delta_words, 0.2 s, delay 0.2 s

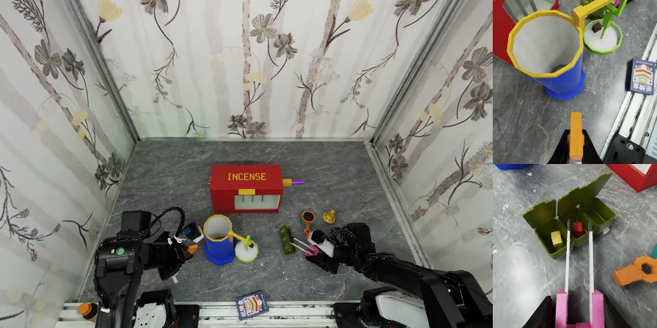R 240 874 318, -69 65 32, 43 2 90, 46. L -155 713 253, 53 79 31, 49 2 -87, 13. Camera 891, 1 77 63, 100 -1 0

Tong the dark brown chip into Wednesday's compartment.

R up 2 away 2 tipaway 0 close 13 L right 0 tipaway 0 close 13
